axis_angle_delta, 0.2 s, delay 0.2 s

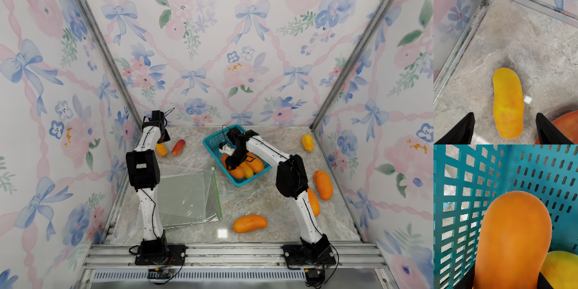R 402 -7 62, 1 25 -97, 72 -67 -16, 50. L 556 413 96, 41 32 -85, 48 -87 -9, 69. Camera -113 73 882, 63 0 -78, 0 -100 0

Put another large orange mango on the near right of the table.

right position: 0.6 -0.7 7.7; rotation: 0.64 -0.76 -0.13 4.5; gripper: 4.6
left position: 0.2 0.0 1.6; rotation: 0.53 -0.82 -0.21 1.3; gripper: 7.0
